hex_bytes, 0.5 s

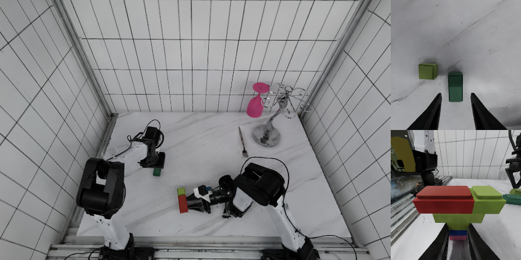R -34 853 315, -98 10 -18, -18 1 98, 31. L -184 836 493, 3 97 25, 100 -1 -6, 49. Camera 893, 0 76 64, 100 0 0

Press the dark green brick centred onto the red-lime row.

800800800800800800FFF7927E996482570E80876F
